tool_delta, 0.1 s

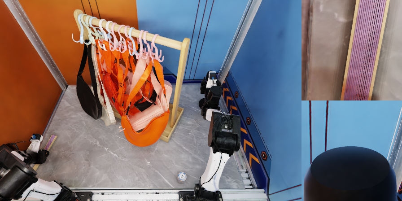R 336 653 687, 19 -4 98, 97 -14 -20, 58. L -614 854 328, -10 83 54, 99 11 1, 49. Camera 873, -2 77 63, 100 2 0

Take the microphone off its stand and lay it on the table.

R500500500500500500499 L505496505502505502501
